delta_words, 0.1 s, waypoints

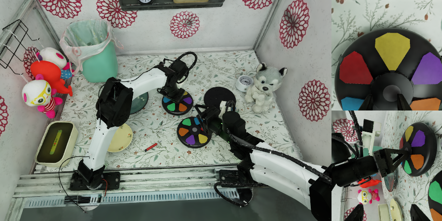R 121 687 438, -58 27 77, 22 96 -16, 55. L 28 782 583, 17 95 24, 82 -1 -57, 30. Camera 832, -2 84 55, 100 2 0

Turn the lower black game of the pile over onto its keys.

R right 0 tipaway 0 open 1 L left 2 down 8 near 6 tipnear 2 tipleft 1 open 3
